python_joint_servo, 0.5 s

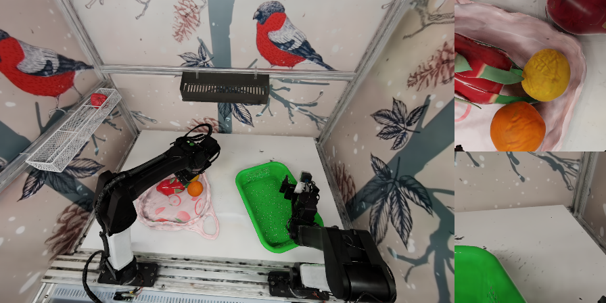R joints 0 82 12 61 11 0, 359 -339 140, 96 -20 -17, -20 -98 3, 90. L joints -37 112 101 -70 -26 -82, 367 121 157, 36 29 -89, 72 -69 6, 90. Camera -55 -59 814, 64 4 -77, 6 -100 0
right.servo_j([0.000, 1.424, 0.214, 1.059, 0.189, 0.003])
right.gripper.move(0.090)
left.servo_j([-0.646, 1.959, 1.758, -1.227, -0.455, -1.429])
left.gripper.move(0.090)

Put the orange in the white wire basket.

left.servo_j([-0.718, 2.005, 1.744, -1.305, -0.338, -1.581])
